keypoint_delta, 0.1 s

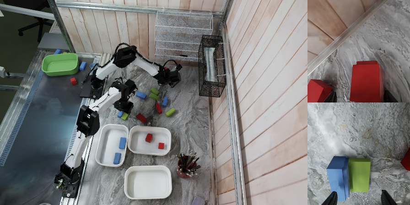R -175 1177 632, -1 100 -3, 89 0 -46, 56. L 135 1209 941, 35 61 71, 68 35 -64, 59. Camera 1233, 0 86 51, 100 0 0

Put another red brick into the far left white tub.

R500500500496500503504500498 L508495500504497494511505493
